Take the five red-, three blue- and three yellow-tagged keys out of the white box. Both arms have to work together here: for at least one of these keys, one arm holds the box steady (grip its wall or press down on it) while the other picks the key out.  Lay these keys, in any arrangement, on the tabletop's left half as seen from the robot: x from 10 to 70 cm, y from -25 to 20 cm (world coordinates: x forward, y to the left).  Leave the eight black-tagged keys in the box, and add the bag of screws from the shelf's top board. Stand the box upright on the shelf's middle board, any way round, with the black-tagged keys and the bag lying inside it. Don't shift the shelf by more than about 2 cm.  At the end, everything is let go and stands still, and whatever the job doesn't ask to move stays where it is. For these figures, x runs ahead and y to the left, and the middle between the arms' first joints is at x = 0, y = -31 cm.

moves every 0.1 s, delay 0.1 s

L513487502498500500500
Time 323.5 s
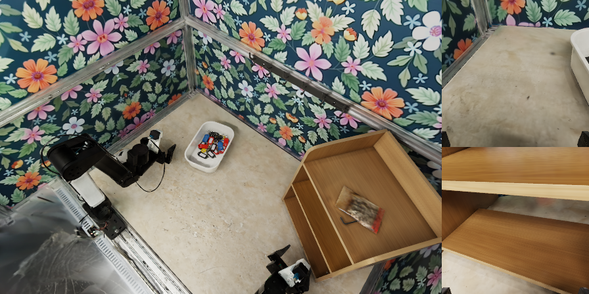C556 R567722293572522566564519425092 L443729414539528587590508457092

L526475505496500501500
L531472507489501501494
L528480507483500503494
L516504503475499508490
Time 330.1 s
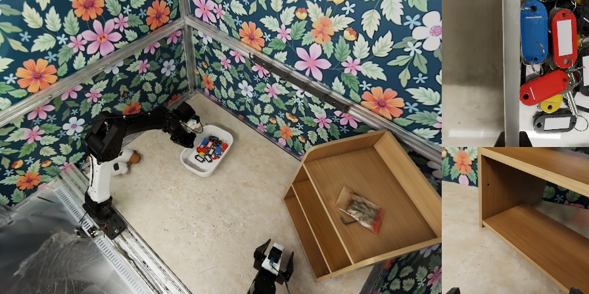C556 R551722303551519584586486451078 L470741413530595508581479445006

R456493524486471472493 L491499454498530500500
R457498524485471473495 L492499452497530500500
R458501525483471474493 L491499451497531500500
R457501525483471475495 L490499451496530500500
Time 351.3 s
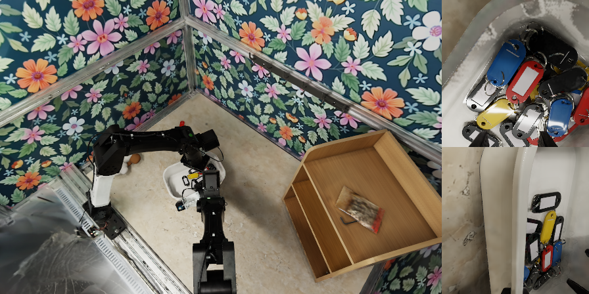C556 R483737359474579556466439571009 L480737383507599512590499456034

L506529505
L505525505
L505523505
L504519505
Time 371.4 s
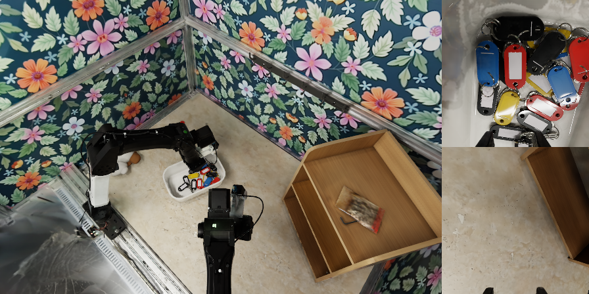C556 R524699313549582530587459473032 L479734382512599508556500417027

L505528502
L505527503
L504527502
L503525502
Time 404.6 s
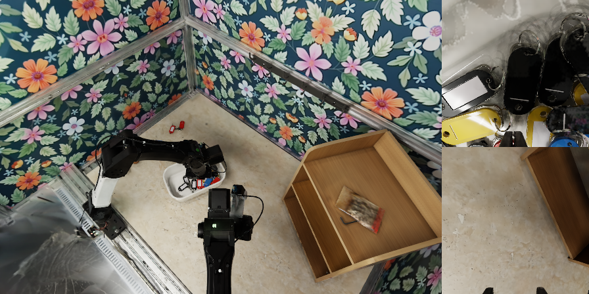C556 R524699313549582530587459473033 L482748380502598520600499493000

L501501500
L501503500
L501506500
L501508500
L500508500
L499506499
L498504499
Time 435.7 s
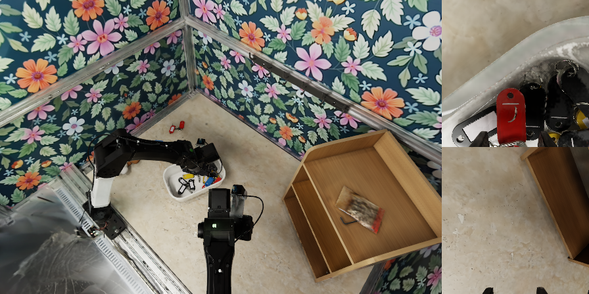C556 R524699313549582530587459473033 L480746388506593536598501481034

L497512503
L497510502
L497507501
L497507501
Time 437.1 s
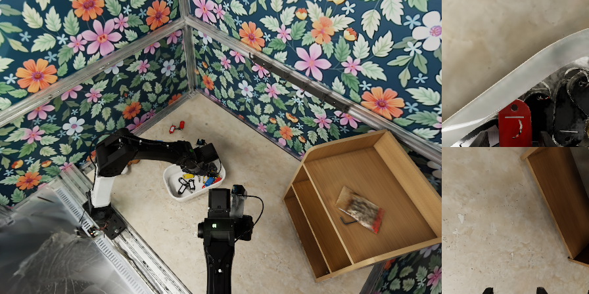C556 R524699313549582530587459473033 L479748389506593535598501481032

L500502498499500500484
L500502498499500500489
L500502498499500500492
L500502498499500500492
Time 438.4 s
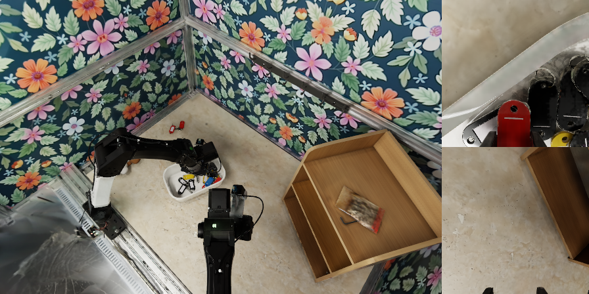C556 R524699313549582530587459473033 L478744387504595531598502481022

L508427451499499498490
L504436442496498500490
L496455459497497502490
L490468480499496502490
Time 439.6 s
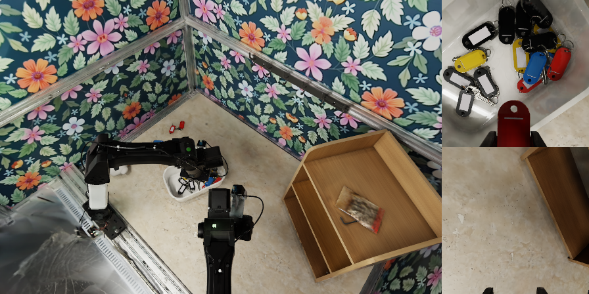C556 R524699313549582530587459473033 L482721367506596526598500480022

L499502502
L500503501
L501503501
L501503500
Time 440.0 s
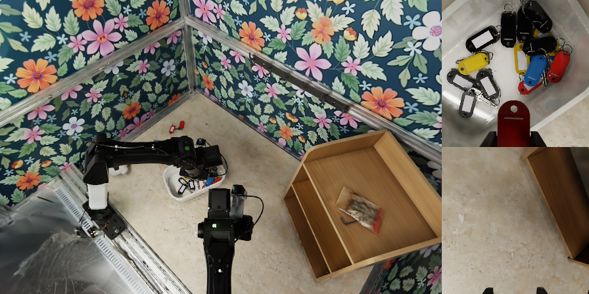C556 R524699313549582530587459473033 L482720368506596528598500481022

L501503500
L501503500
L501503500
L501503500
L501503500
L501503500
L501503500
L501503500
L501503500
L500502500
L500502500
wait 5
L488501526499504501508
L477501552498508501500
L468500573497512501500
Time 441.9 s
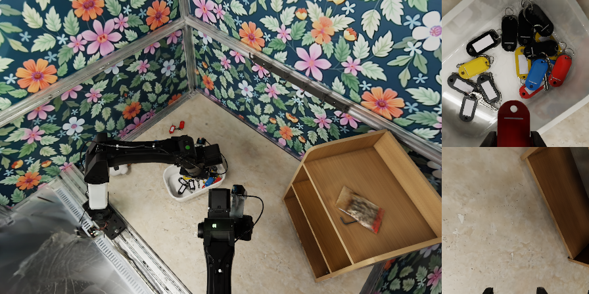C556 R524699313549582530587459473033 L480722372504596527598501480022

L467493576497516500500
L473487571497521497500
L477486568496524497500
L480485570497524497500
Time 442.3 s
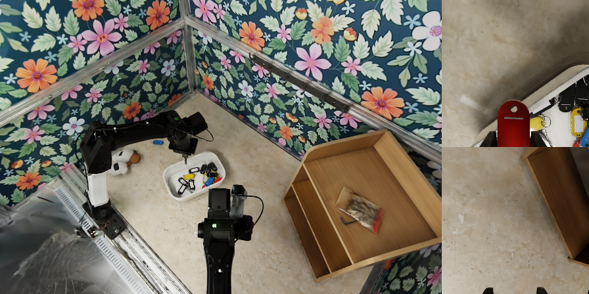C556 R524699313549582530587459473033 L466724399501597523597504476022

L480489572496524498500
L482511560495523500500
L485528549494521501500
L498545528495517500500
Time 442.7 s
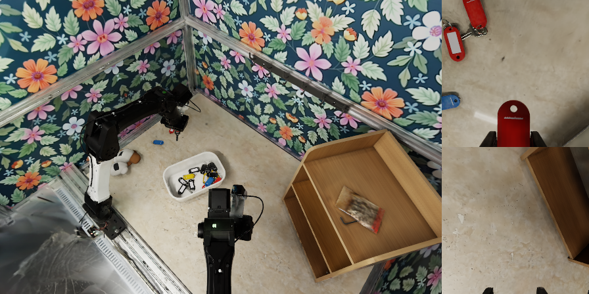C556 R524699313549582530587459473033 L457724425506598520593502463022

L511552518498513498500
L522548518500509496500
L526543523502507495500
L526534526502505495500
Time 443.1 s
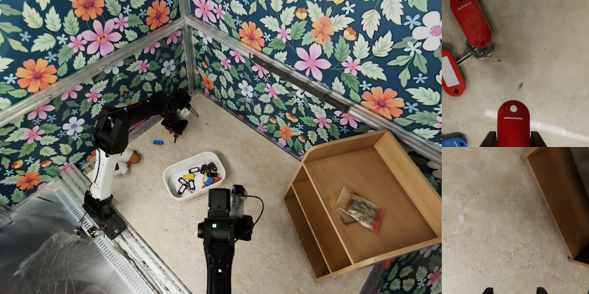C556 R524699313549582530587459473033 L455741432503599514589503454022

L526523525503504494500
L522506519504503494500
L517500511503503494500
L511499504501503496514
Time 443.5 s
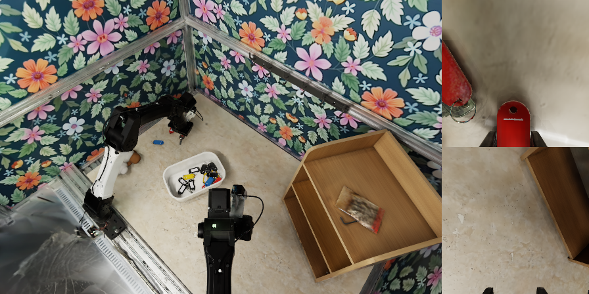C556 R524699313549582530587459473033 L459750438505599515588503453022

L510498502501502496513
L510498501500502497508
L509498501500502497500
L508498501500502497500
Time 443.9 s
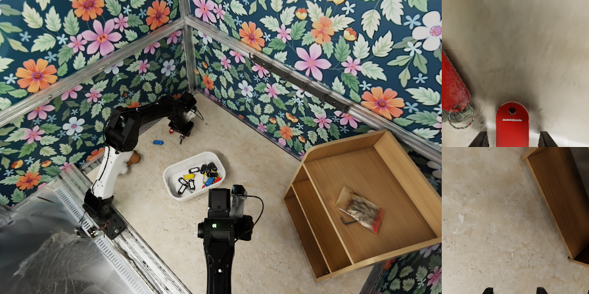C556 R524699313549582530587459473033 L460750438506599516588502452035

L506498500
L505498500
L503499500
L501473500
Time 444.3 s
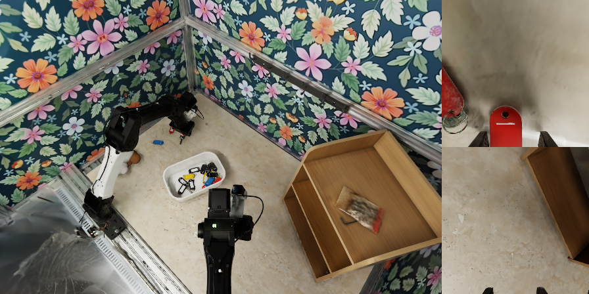C556 R524699313549582530587459473033 L461750439508598515587500451035

L499448499
L498425497
L495416492
L498430465495503503500
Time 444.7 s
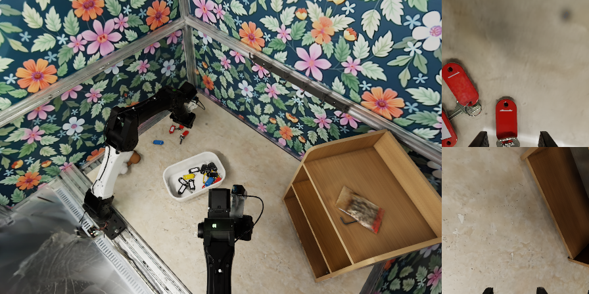C556 R524699313549582530587459473033 L464735442512597519587499451035

L504449441492506505500
L511481416488509508500
L520491405489511507500
L523494407492510504500
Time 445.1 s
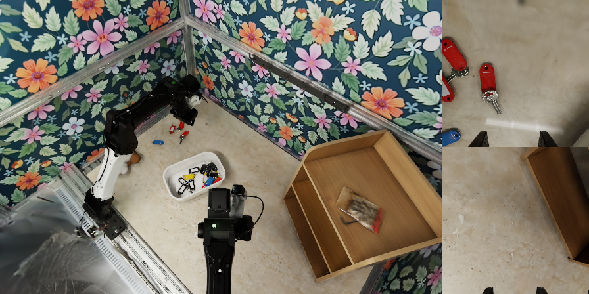C556 R524699313549582530587459473033 L469722428510599514583500444035

L524492414494508502500
L525492420496507500500
L526493422496506500500
L525496423496506500500
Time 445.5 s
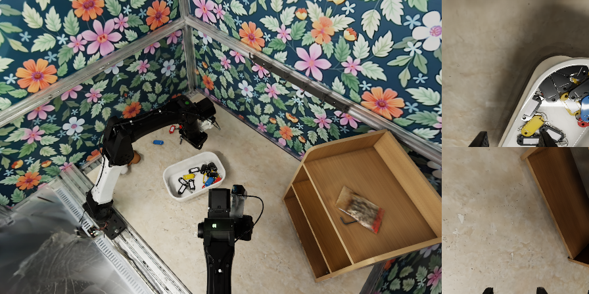C556 R524699313549582530587459473033 L479723399506600504573499432035

L525498424496506499500
L516514444497503499500
L508529464498500499500
L501521486499497498500
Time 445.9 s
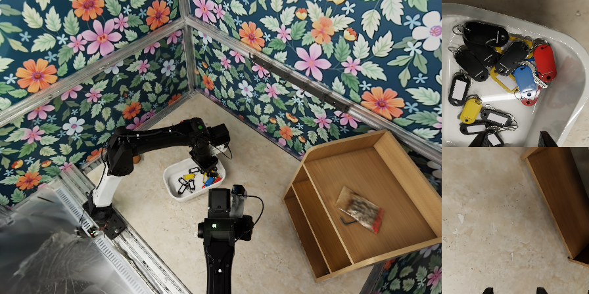C556 R524699313549582530587459473033 L488729375505600499564496423035

L500507500501496497500
L502495503502496496500
L499493502501497498500
L495493501501497499500
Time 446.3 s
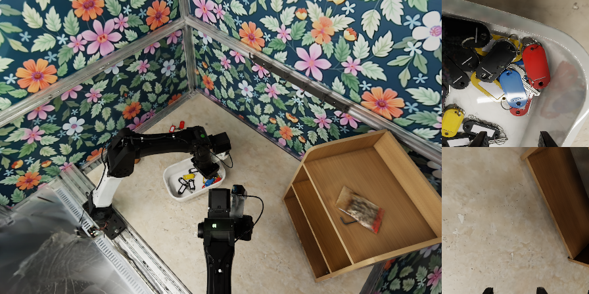C556 R524699313549582530587459473033 L490734373506600498565494424035

L494493501
L494494501
L496493501
L497494501
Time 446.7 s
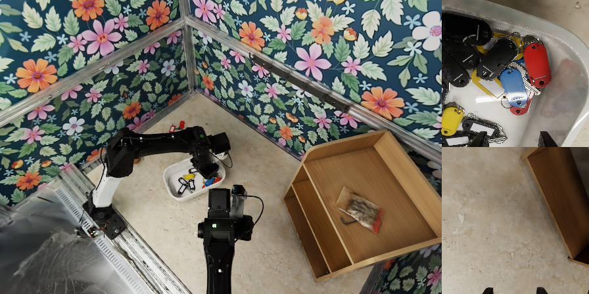C556 R524699313549582530587459473033 L489733373507600498566494425035

L498497501
L498500501
L498502500
L498502500
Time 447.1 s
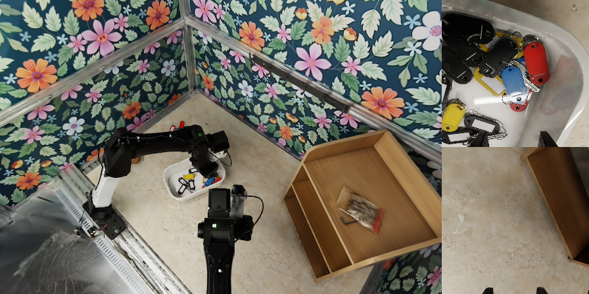C556 R524699313549582530587459473033 L489732373508600499567494426035

hold
hold
hold
L501512500
L502521499
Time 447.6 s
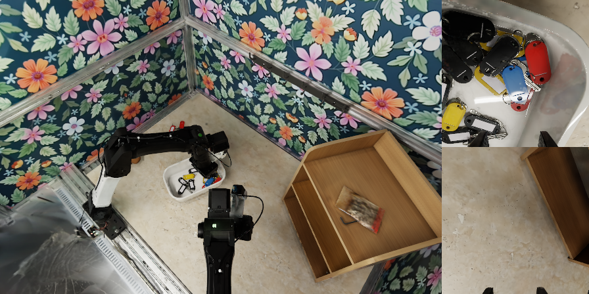C556 R524699313549582530587459473033 L488732373507600499567494426035

L503527499
L506526500
L508523500
L508522500
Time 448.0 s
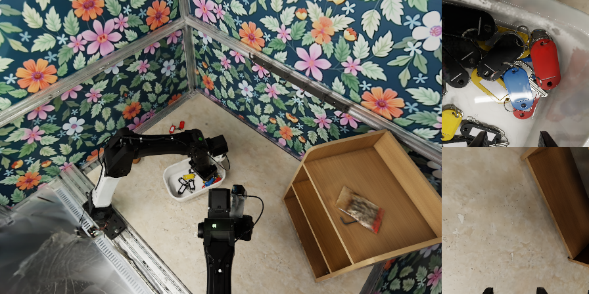C556 R524699313549582530587459473033 L487738373507600498567494426035

L507522499
L506522499
L505523499
L504524498
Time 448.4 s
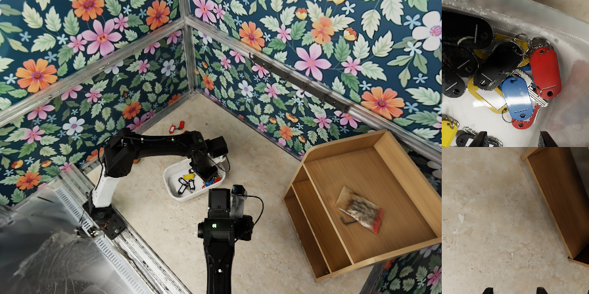C556 R524699313549582530587459473033 L488740373509600499567493426035

L503525498499501503500
L503522498499501503500
L502519498
L502516497
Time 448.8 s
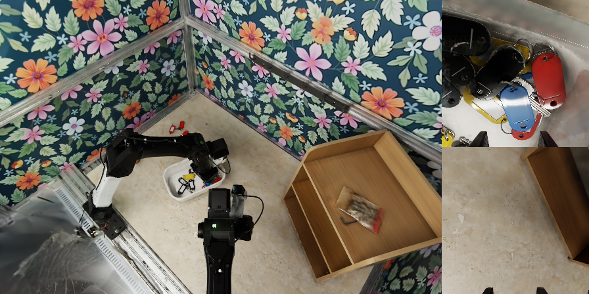C556 R524699313549582530587459473033 L489743373508600499567494426035

L502514497
L502514497
L501514497
L501512498
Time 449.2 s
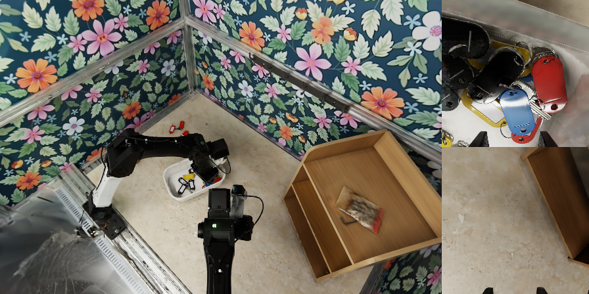C556 R524699313549582530587459473033 L489744373508600499567494426035

L501507499
L501502499
hold
hold
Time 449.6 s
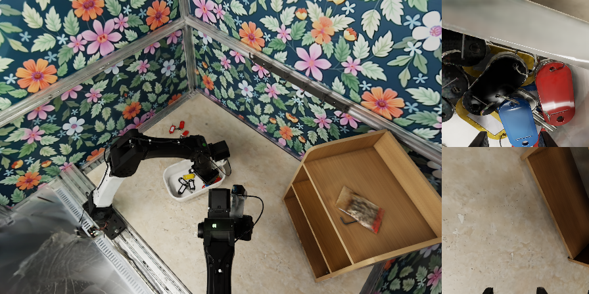C556 R524699313549582530587459473033 L489747373506600498567494426035

hold
L501501499
L501504499
L501506500
L500509500
L499509500
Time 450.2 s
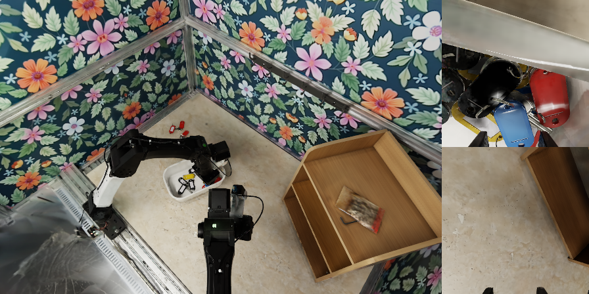C556 R524699313549582530587459473033 L490747373508600499567494426035

L498507500
L498504500
L498503500
L498503499
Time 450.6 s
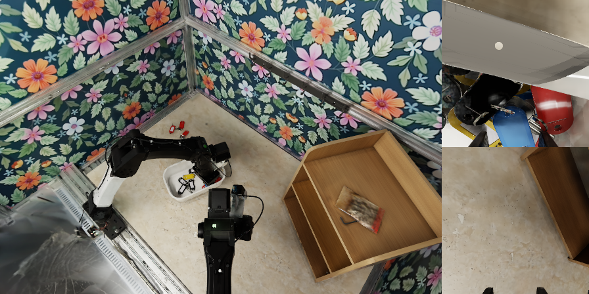C556 R524699313549582530587459473033 L490748373507600498567494426035

L498503499
L498502500
L498502500
L499501500
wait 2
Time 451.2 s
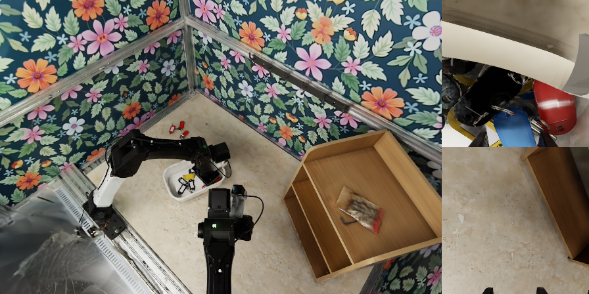C556 R524699313549582530587459473033 L490749373507600498567494426035

hold
hold
L500500500500500500479
L500500500500500500479
L500500500500500500488
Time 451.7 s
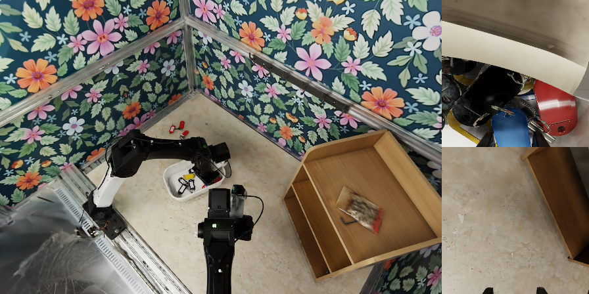C556 R524699313549582530587459473033 L490749373507600498567494426024

L500500500500500500492
L500500500500500500492
L500500500500500500492
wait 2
L499484499
L498467499
L492445499502500498490
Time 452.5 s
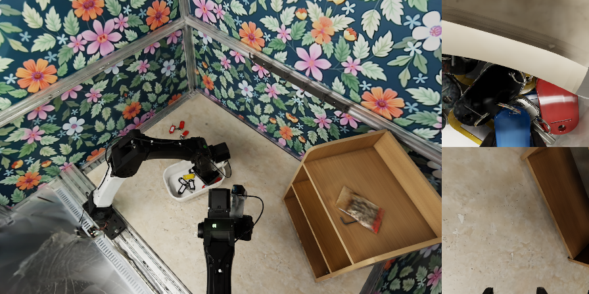C556 R524699313549582530587459473033 L489749373506600498567495426022

L488426499505500495490
L466418497514499488490
L448417495523499481490
L456441496520499485490
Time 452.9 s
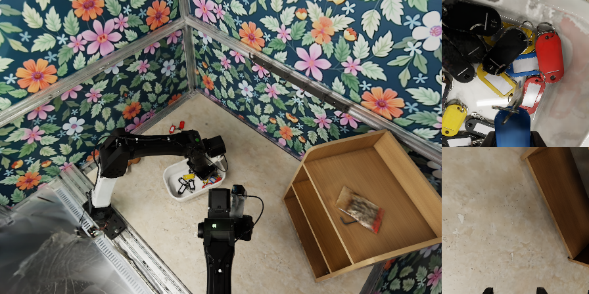C556 R524699313549582530587459473033 L482733372509599504567497425022

L484463504514499488490
L509484511508498492490
L508499508504499497490
L505497506503499497490
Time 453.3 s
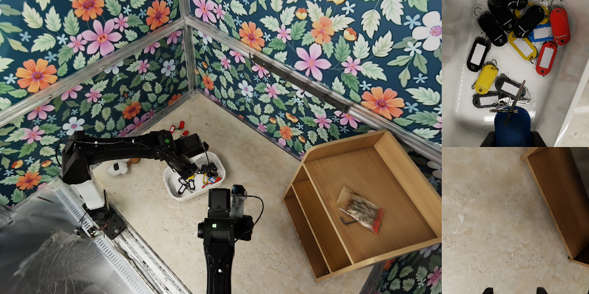C556 R524699313549582530587459473033 L473722370518597516566500425022

L505495504502499497490
L503496503502499497490
L502496502
L501497501
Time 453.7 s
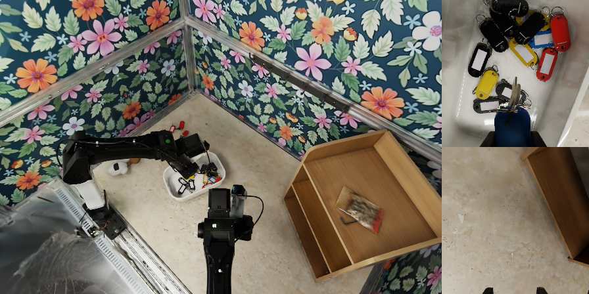C556 R524699313549582530587459473033 L475722371520596518567500426022

L500497500
L499497500
L499497500
L499497500
L499497500
L499497499
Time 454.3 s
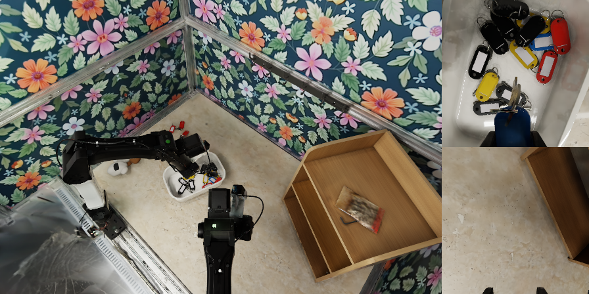C556 R524699313549582530587459473033 L475722372520596519567500426022

hold
hold
hold
hold
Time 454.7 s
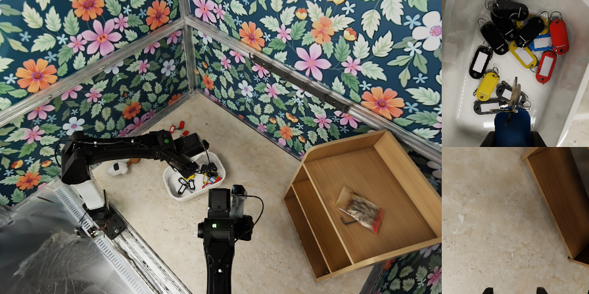C556 R524699313549582530587459473033 L475721372521596519567500426022

L484501521499504502508
L467501543498507503500
L454501560497510504500
L450500564497513504500
L453501556496518505500
